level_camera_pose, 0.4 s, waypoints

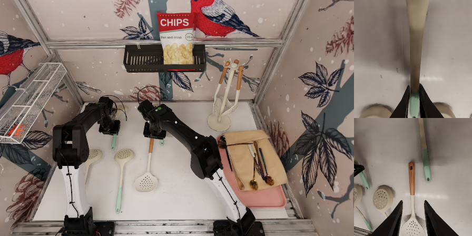R -119 760 508, -19 95 22, 98 21 -5, 41. L -349 838 579, 4 99 14, 100 -4 3, 15. Camera 874, 0 77 64, 100 0 0
R470690377481595522598521495041 L413709395504599514600496503015

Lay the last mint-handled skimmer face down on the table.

R470691376482596521598520496041 L410713392499600509600500506000
